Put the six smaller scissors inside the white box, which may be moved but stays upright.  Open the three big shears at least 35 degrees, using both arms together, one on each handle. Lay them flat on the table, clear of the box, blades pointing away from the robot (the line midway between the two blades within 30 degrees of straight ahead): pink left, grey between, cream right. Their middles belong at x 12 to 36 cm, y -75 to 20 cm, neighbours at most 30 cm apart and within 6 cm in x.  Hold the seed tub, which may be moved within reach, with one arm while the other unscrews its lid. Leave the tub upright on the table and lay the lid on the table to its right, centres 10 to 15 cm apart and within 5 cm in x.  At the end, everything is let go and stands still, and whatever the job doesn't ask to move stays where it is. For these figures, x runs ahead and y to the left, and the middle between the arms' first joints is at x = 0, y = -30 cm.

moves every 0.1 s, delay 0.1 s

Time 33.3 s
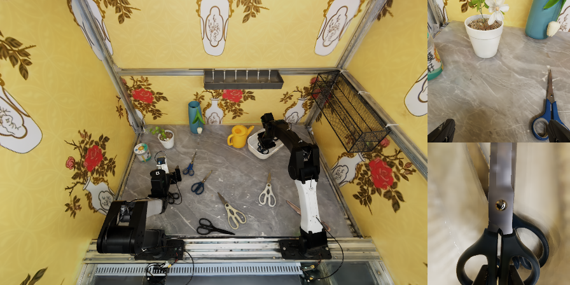C551 R576714415495597526536526410016 L443701370496538592600499505087

R499502501
R499498501
R499498501
R499498500
hold
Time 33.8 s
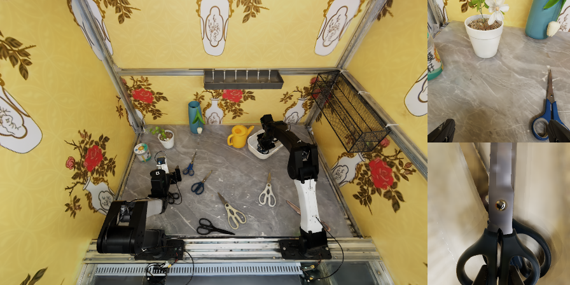C551 R576716415495597525536525410016 L443701370496538592600499505087

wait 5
R500498500499500500516
R500498500499500500516
R500498500499500500514
hold
hold
R500502499
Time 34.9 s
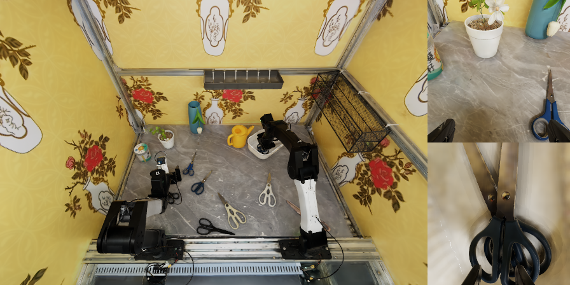C551 R576715415495597525536525410030 L443701370496538592600499505087

R500491496
R500480492
R498458486
R496438480501499500500
R484439475502497501500
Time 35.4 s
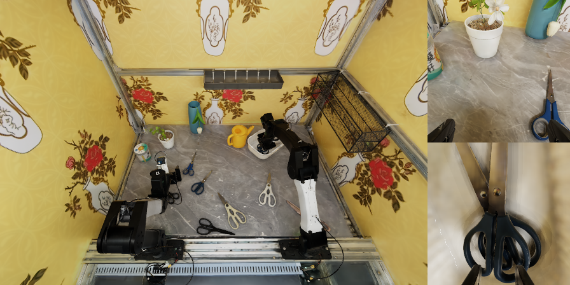C551 R576713413496598521536521409030 L443701370496538592600499505087

R472445471504495501500
R463460468503493501500
R472479473501495501500
R474491475499495500500
R474495475500496500500
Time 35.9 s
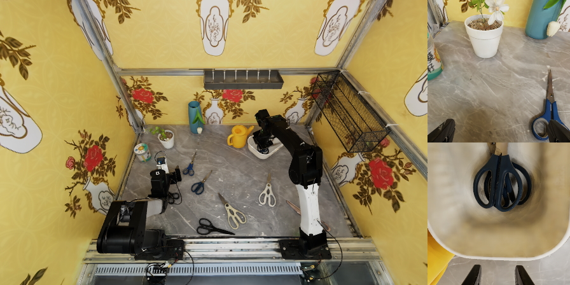C551 R565700403493597521544522413030 L443701370496538592600499505087

R470492472501495501500
R474485479503496501500
R470481482505495502500
R470482482505495502500
R468486476503495502500
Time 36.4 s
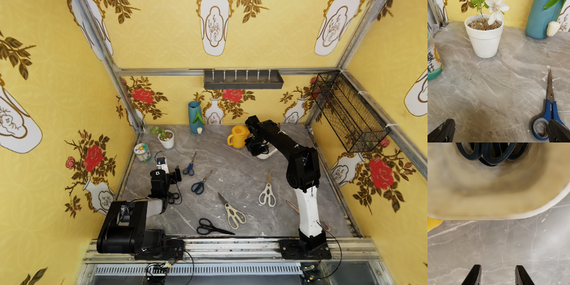C551 R554703394493598516550518415030 L443701370496538592600499505087

R474487480503496502500
R472487480503496502488
R471487479503496502488
R467488475503495502493
R473487479503496502500
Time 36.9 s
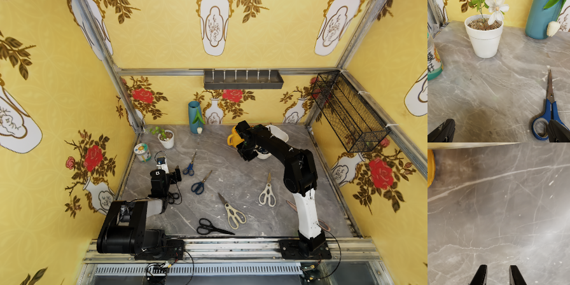C551 R542703385492599514557516419019 L443701370496538592600499505087

R473487478503496503500
R472487479503496503500
R469488475502495503500
R474488480503496503500
R472488478502495503500
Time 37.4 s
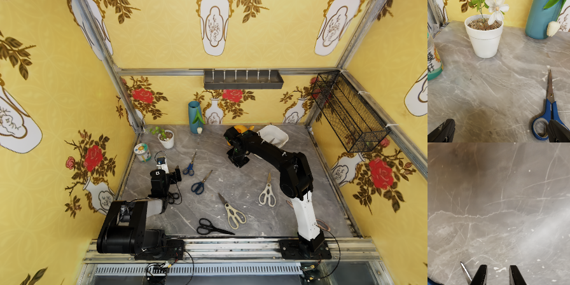C551 R529704376490599512563516424019 L443701370496538592600499505087

R471490477502496502500
R468490474501495502500
R473490479501496502500
R472491479501496502500
R472495479500496502500
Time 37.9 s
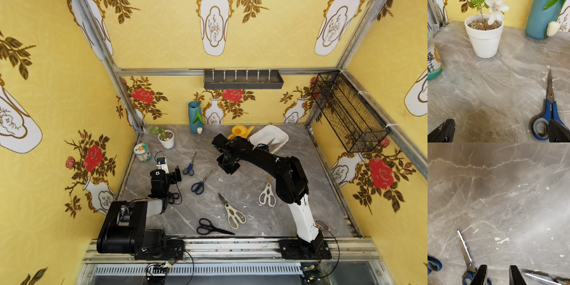C551 R516703367487599511569517430019 L443701370496538592600499505087

R468499475499495501500
R474502479498496500500
R472504477498495500500
R473504476498496499500
R470502475498495500500
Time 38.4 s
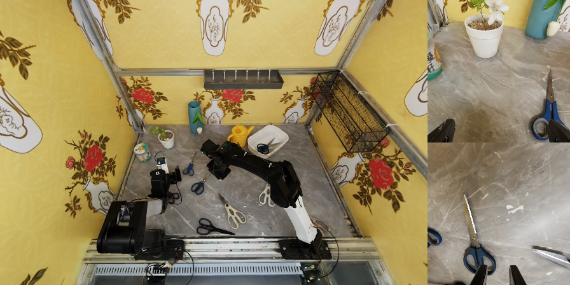C551 R504703359485598510574518435019 L443701370496538592600499505087

R475502477498496500500
R479502479498496499500
R484502483498497499500
R485502486
R488502486498498499500
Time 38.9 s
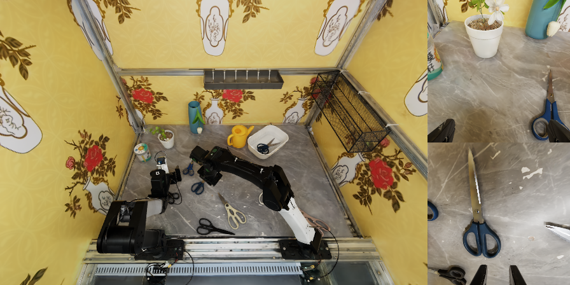C551 R493703351484598508578518440019 L443701370496538592600499505087

R489502487
R492501489
R494501491499499499500
R494501491
R494501492499498499500
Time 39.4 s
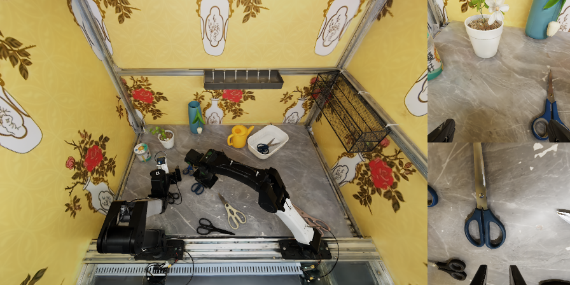C551 R489704348484598507579517442019 L443701370496538592600499505087

R493502491
R496502493
R498502494
R500501496
R500501497
